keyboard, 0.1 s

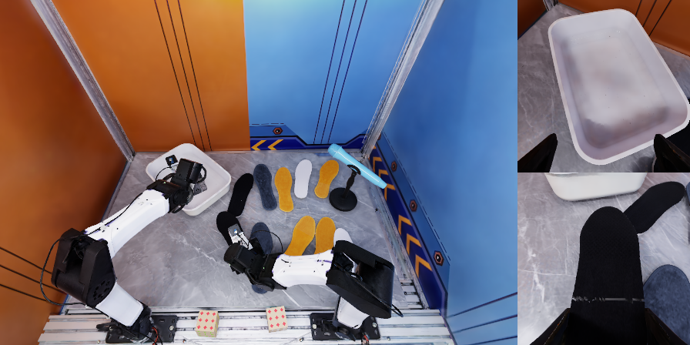R -74 811 357, -34 64 69, 87 -7 49, 65. L -273 699 540, -27 68 68, 90 -8 43, 92. Camera 878, -1 76 65, 100 1 0

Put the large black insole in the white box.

R> d3 r11 w8 i1 q2 l1 x18 L> d18 r8 w2 k3 q1 l4
